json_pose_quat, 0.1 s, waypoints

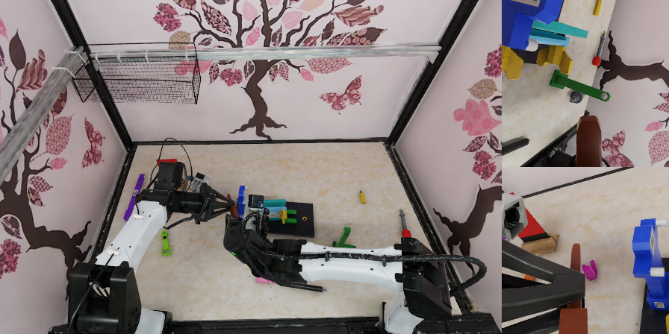R 256 95 210, 86 33 -40, 16 -91 -39, 49. L 301 119 211, 16 -89 -42, 25 -37 89, 13. Camera -126 64 894, 64 -1 -77, -3 -100 0
{"right": {"position": [0.256, 0.095, 0.210], "rotation": [0.214, -0.836, 0.033, -0.503], "gripper": 0.049}, "left": {"position": [0.301, 0.119, 0.211], "rotation": [0.540, 0.828, 0.152, 0.000], "gripper": 0.013}}

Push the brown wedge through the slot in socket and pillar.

{"right": {"position": [0.256, 0.099, 0.215], "rotation": [0.225, -0.834, 0.033, -0.502], "gripper": 0.050}, "left": {"position": [0.300, 0.119, 0.211], "rotation": [0.540, 0.828, 0.152, -0.001], "gripper": 0.000}}
